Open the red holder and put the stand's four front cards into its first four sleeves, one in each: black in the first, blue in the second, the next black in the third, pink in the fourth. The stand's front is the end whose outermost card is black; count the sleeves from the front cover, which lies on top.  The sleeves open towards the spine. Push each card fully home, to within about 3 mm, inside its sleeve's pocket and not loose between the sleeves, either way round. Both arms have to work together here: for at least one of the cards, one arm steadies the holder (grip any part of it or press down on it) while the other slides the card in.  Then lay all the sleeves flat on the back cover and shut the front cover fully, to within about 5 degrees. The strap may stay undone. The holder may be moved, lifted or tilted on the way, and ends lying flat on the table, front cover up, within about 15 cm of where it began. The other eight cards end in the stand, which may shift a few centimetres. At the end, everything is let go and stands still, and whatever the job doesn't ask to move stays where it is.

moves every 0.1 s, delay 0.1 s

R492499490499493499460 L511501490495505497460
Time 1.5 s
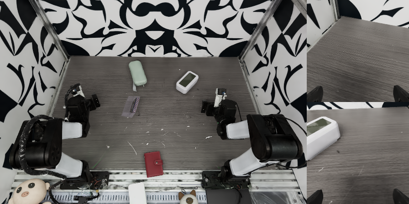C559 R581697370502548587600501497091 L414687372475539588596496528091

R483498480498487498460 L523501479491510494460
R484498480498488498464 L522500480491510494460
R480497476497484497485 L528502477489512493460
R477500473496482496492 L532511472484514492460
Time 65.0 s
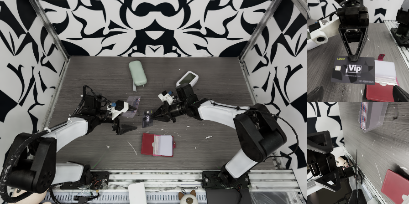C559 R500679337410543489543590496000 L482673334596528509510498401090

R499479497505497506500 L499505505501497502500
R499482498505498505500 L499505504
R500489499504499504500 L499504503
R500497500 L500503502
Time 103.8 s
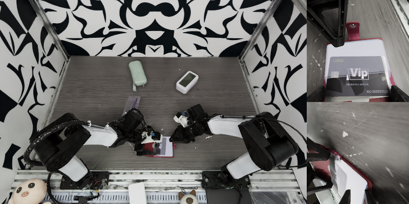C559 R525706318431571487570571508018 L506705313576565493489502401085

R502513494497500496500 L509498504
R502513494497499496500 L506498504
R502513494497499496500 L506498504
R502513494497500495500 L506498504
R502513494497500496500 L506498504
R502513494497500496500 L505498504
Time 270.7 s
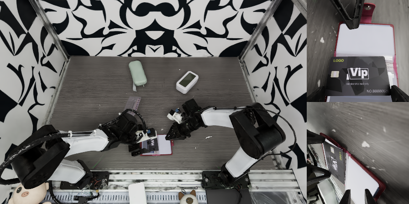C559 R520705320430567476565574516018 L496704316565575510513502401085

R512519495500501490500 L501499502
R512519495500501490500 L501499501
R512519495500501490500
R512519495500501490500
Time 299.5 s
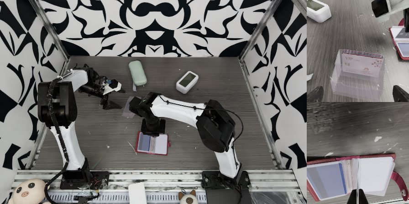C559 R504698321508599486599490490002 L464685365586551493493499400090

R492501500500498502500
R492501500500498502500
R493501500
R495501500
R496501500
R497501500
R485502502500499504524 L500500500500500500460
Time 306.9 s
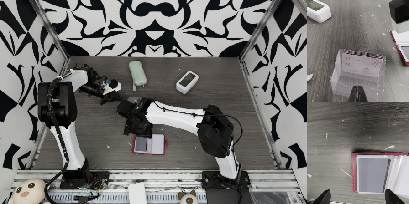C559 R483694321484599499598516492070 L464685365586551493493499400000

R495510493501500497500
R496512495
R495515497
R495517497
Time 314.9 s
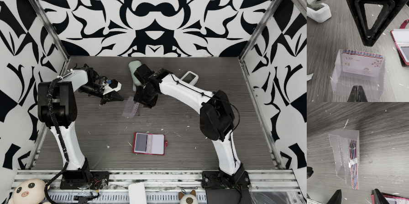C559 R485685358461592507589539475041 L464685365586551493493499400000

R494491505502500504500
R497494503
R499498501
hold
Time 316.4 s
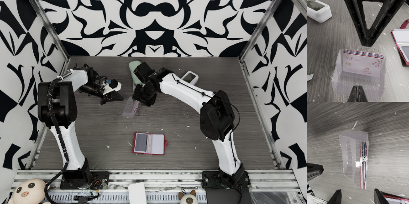C559 R483683359458590509587543476041 L464686366586551494493500400000

R503507503 L526531504
R502508501 L520525504
R502509500 L511521503
R502511500 L505517503
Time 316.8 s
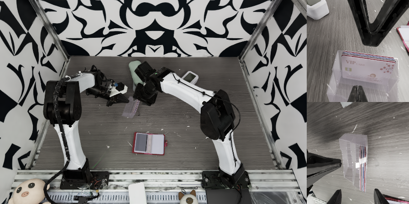C559 R484683360457590510587544476041 L470693367585552493492500400000

R503512501 L502519501
R504514501 L500521499
R503514501499500498500 L499521498
R503514501 L498519498
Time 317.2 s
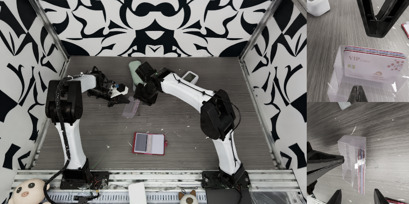C559 R484684361457590510586544475041 L470696368586551494493500400000

R502513500 L497519498
R502513500 L497519497
R503515500 L495521497499501503500
R503516500 L493524497499501504500
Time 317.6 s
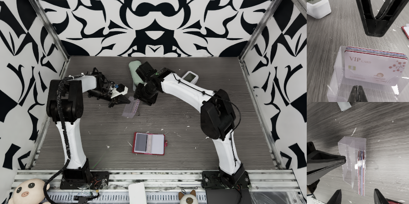C559 R484684362457590511586544475041 L470697368588547494493500400000

R503517500 L492527497499501505500
R503517500 L491529498499501505500
R503517499498499498500 L491529497499501507500
R503517498498499498500 L492528497499502508500
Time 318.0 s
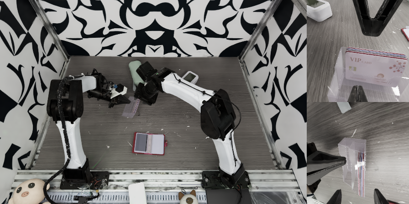C559 R485684362457589511586545475041 L470697368590544494493501400000

R503517498498499497500 L492528497499502509500
R502514498498499498500 L492528497499502509500
R501513498 L492528497499501509500
R501512498 L492528497499501510500
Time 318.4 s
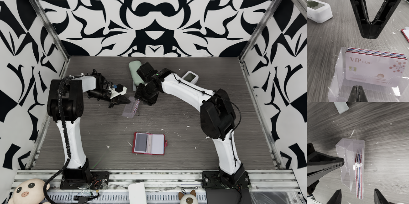C559 R485686362457590511586544475041 L471697368590543494493501400000

R501510498 L492528497499501510500
R501506498 L492528497499501510500
L492528497499501510500
L492528497499501510500
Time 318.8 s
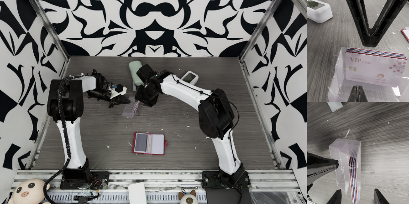C559 R485689362459591509587542475041 L471697368590543494493501400000

L492528497499501510500
L492528497499501510500
R496503498 L492528497499501510500
R491508495501500501500 L492528497499501510500
R490513495 L492528497499501510500
R491516497 L492528497499501510500
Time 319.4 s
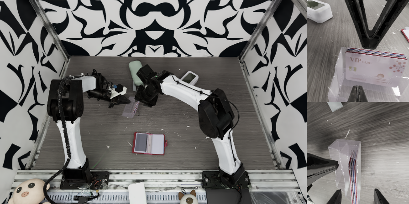C559 R485691362458590509587543475041 L471697368590543494493501400000

R489515498 L492528497499501510500
R489515499 L492528497499501510500
R491511498 L492528497499501510500
R494510498 L492528497499501510500
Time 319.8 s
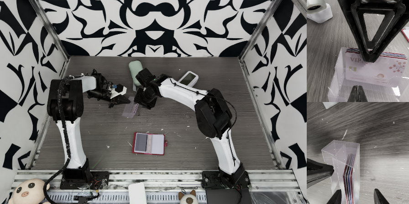C559 R483695362457590510587544476041 L471697368590543494493501400000

R495509497500500500500 L492528497499501510500
R496508497 L492528497499501510500
R499507496 L492528497499501510500
R501507495499500499500 L492528497499501510500
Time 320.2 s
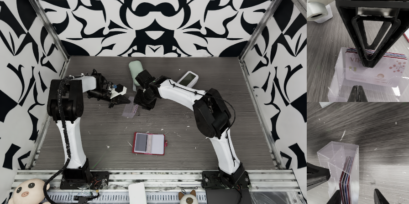C559 R483697362457590510587544476041 L471697368590543494493501400000

R502505495 L492528497499501510500
R502501496 L492528497499501510500
R502500495 L492528497499501510500
R504500495 L492528497499501510500
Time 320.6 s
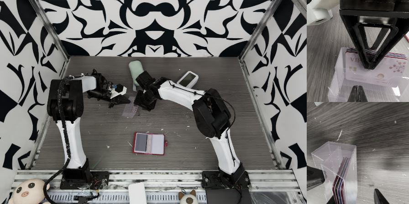C559 R483699362457590510587544476041 L471697368590543494493501400000

R504499495 L492528497499501510500
R504498495 L492528497499501510500
R503497495 L492528497499501510500
R504497495 L492528497499501510500
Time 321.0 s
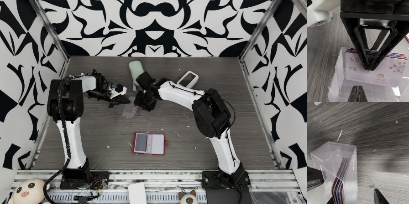C559 R483699361456589510586545477041 L471697369590543494493501400000

R504497496 L492528497499501510500
R503497496 L492528497499501510500
R503497496 L492528497499501510500
R503497496 L492528497499501510500
R502497496 L492528497499501510500
R502498497 L492528497499501510500
R502498497 L492528497499501510500
R502499498 L492528496498501510500
R502499499 L492528496498501510500
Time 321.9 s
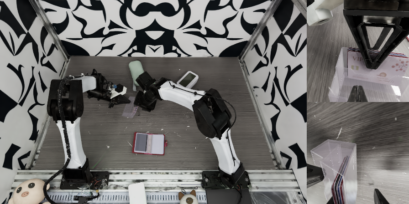C559 R483698360457590509587544477041 L471697369590543494493502400000

L492528496498501510500
L492528496498501510500
L492528496498501510500
R501500500 L492528496498501510500
R502498500 L492528496498501510500
R503497500 L492528496498501510500
R503496500 L492528496498501510500
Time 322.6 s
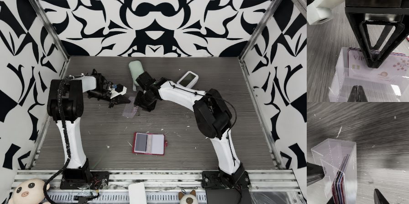C559 R483698360457590509587544477041 L471697369590542494493502400000

R503496500 L491528496498501510500
R503496500 L491528496498501510500
R503496500 L491528496498501510500
R503495499 L491528496498501510500
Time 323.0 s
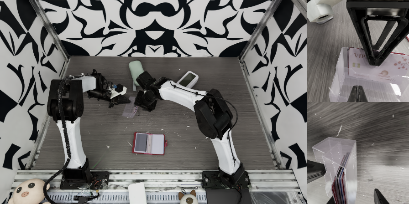C559 R484697360457590509587544477041 L471697369590542494493502400000

R502496500 L491528496498501510500
R501498501 L491528496498501510500
L491528496498501510500
L491528496498501510500
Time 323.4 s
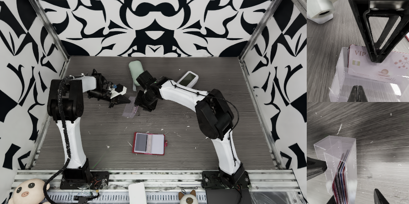C559 R484696359457590508587543476041 L471697369591542494493502400000

L491528496498501511500
L491528496498501511500
L491528496498501510500
L491528496498501510500
R499501502 L491528496498501510500
R499501502 L491528496498501511500
R498502502 L491528496498501511500
R497503502 L491528496498501510500
R496504502 L491528496498501510500
R495506503 L491528496498501511500
R494507503 L491528496498501511500
R493508503 L491528496498501510500
R493509503 L491528496498501510500
R492509504 L491528496498501511500
R492509504 L491528496498501511500
R493509504 L491528496498501511500
R493509504 L491528496498501510500
R493509504 L491528496498501510500
R493509504 L491528496498501511500
R495507504 L491528496498501511500
R496503502 L491528496498501510500
R497501501 L491528496498501510500
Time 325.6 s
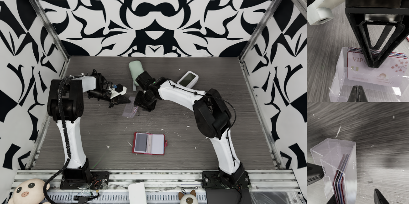C559 R484698360458590508587543476041 L471697369591542494493502400000

R498500501 L491528496498501511500
L491528496498501511500
L491528496498501511500
R500500499 L491528496498501511500
R501499499 L491528496498501511500
R501498499 L491528496498501511500
R502497499 L491528496498501511500
R503496499 L491528496498501511500
R503495498 L491528496498501511500
R504494498 L491528496498501511500
R504494498 L491528496498501511500
R504494498 L491528496498501511500
R503494499 L491528496498501511500
R503494499 L491528496498501511500
R503494499 L491528496498501510500
R503493499 L491528496498501510500
R503493499 L491528496498501511500
R503494499 L491528496498501511500
R502494499 L491528496498501511500
R502494499 L491528496498501511500
R502494498 L491528496498501511500
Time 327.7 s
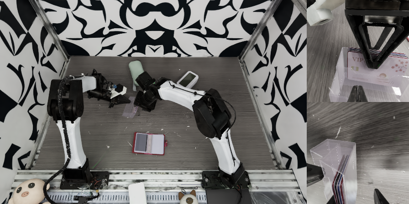C559 R483698360457590509587543476041 L471697369591542494493502400000

R501495499 L491528496498501511500
R501497499 L491528496498501511500
L491528496498501511500
L491528496498501511500
